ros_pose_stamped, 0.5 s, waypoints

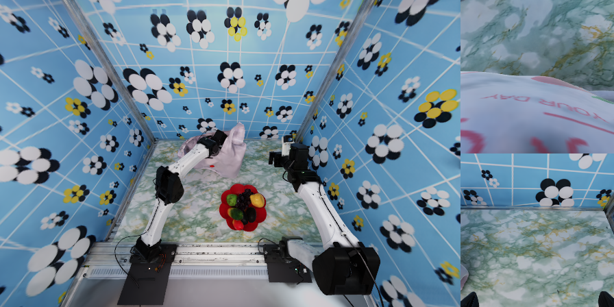R 396 -304 254, 86 1 -50, 1 -100 0, 92. L 505 26 112, 48 -6 -88, -30 -95 -10, 44. Camera -47 -53 799, 64 0 -77, 0 -100 0
right_pose: {position: {x: 0.3964, y: -0.3041, z: 0.2542}, orientation: {x: -0.867, y: -0.004, z: -0.499, w: 0.002}}
right_gripper: {position: 0.0922}
left_pose: {position: {x: 0.5046, y: 0.0256, z: 0.1122}, orientation: {x: -0.956, y: 0.158, z: -0.249, w: 0.011}}
left_gripper: {position: 0.0435}

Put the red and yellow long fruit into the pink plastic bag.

right_pose: {position: {x: 0.3962, y: -0.3042, z: 0.2541}, orientation: {x: -0.867, y: -0.003, z: -0.498, w: 0.001}}
left_pose: {position: {x: 0.5102, y: 0.0277, z: 0.0271}, orientation: {x: -0.966, y: 0.157, z: -0.203, w: 0.035}}
left_gripper: {position: 0.0000}
